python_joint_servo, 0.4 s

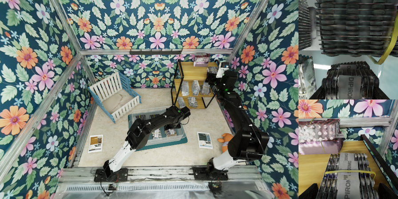R joints -6 91 85 -4 2 1, 512 -365 370, 97 -15 -18, -15 -99 0, 84. L joints -58 135 123 -73 -11 -66, 285 -82 73, 20 3 -98, 15 -99 0, 63. Camera -120 73 885, 63 -1 -77, -1 -100 0
right.servo_j([-0.109, 1.588, 1.480, -0.066, 0.036, 0.024])
right.gripper.move(0.084)
left.servo_j([-1.013, 2.348, 2.147, -1.278, -0.193, -1.148])
left.gripper.move(0.063)

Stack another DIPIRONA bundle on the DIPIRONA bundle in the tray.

right.servo_j([-0.111, 1.637, 1.526, -0.043, 0.036, 0.017])
right.gripper.move(0.083)
left.servo_j([-1.012, 2.344, 2.112, -1.241, -0.188, -1.149])
left.gripper.move(0.051)
